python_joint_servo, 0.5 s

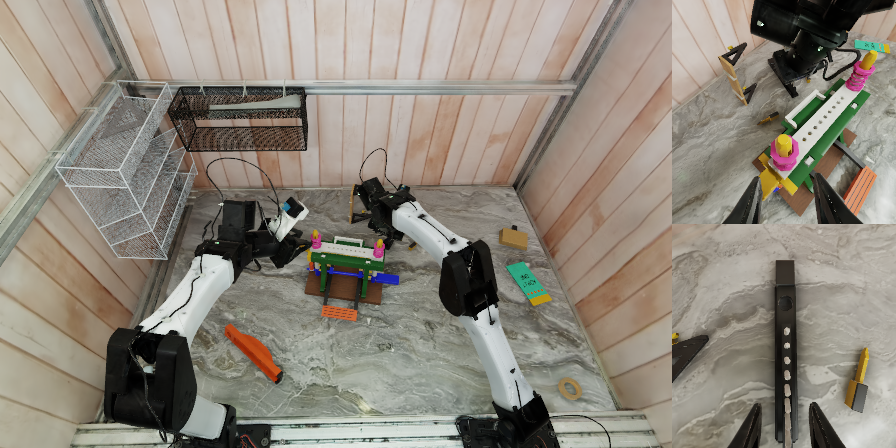R joints 28 145 132 -58 28 53, 533 -113 57, 47 -28 -84, -50 -86 0, 34. L joints -10 85 64 -20 39 29, 384 136 207, 48 -71 -52, -83 -56 0, 38. Camera -123 71 887, 63 -2 -78, -2 -100 0
right.servo_j([0.494, 2.527, 2.310, -1.013, 0.490, 0.924])
right.gripper.move(0.034)
left.servo_j([-0.167, 1.492, 1.126, -0.352, 0.673, 0.498])
left.gripper.move(0.038)

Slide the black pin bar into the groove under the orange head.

right.servo_j([0.472, 2.560, 2.292, -0.946, 0.464, 0.897])
left.gripper.move(0.037)
